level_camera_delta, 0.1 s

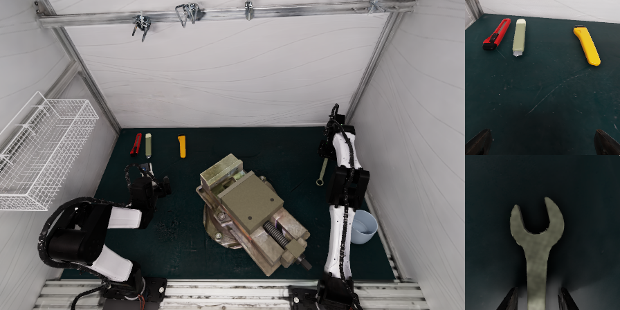R 396 856 667, 13 95 27, 91 0 -42, 37. L -356 801 528, -15 43 89, 99 2 16, 92. Camera 870, -3 78 63, 100 4 0

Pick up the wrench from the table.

R499497500500500500463
